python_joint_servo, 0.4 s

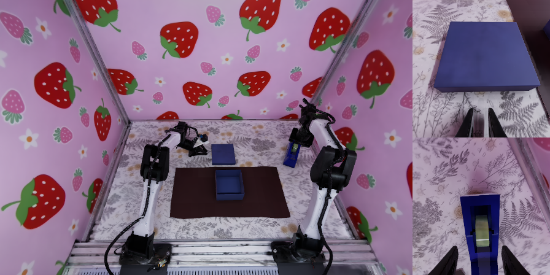R joints -12 125 113 -62 5 16, 476 -422 111, 25 -15 -96, -48 -87 1, 51. L joints -11 149 120 -47 54 72, 487 63 22, -4 -81 -58, -100 3 2, 16. Camera -117 60 882, 64 0 -77, -1 -100 0
right.servo_j([-0.208, 2.179, 1.967, -1.078, 0.089, 0.273])
right.gripper.move(0.051)
left.servo_j([-0.200, 2.595, 2.088, -0.824, 0.939, 1.249])
left.gripper.move(0.016)

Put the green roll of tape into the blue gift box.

right.servo_j([-0.220, 2.151, 1.816, -0.938, 0.065, 0.229])
right.gripper.move(0.042)
